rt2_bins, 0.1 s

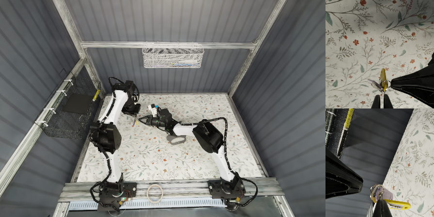R 377 196 149, 23 97 -10, 37 -19 -91, 1. L 385 227 185, 5 -11 -99, -19 -98 10, 7. Camera -119 67 876, 63 -2 -78, -3 -100 1

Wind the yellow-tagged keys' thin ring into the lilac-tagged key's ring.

0 128 128 128 125 114 130 255 128 128 128 128 128 128 239
